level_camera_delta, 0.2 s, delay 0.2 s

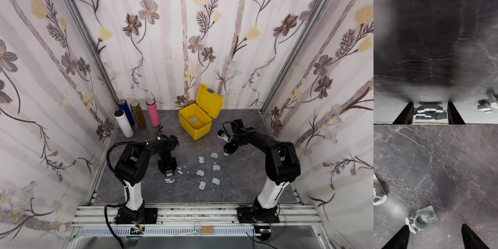R 280 851 506, -13 97 22, 66 -8 75, 65. L -97 882 349, 8 94 -33, 97 0 24, 41. Camera 897, 1 77 63, 100 -1 0

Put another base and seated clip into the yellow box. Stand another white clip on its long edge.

R492501482490460501501 L500500500500500500501
